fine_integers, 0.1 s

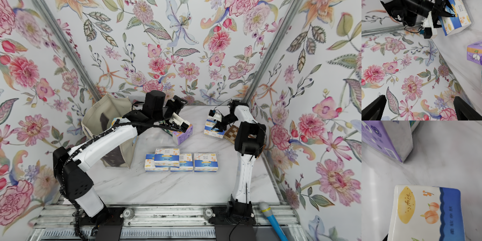R 486 -279 63, 11 63 -77, 96 -27 -9, 55. L 407 -65 313, 61 -67 -42, -15 43 -89, 94. Camera -59 -61 793, 64 0 -77, 0 -100 0
48624,-27881,6309,-20807,-15262,-6696,5495,40735,-6517,31307,-6407,22213,-13167,9393

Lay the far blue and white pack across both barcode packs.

48036,-24564,15500,-20867,-13057,-7392,4833,40733,-6515,31290,-6400,22216,-13161,9520
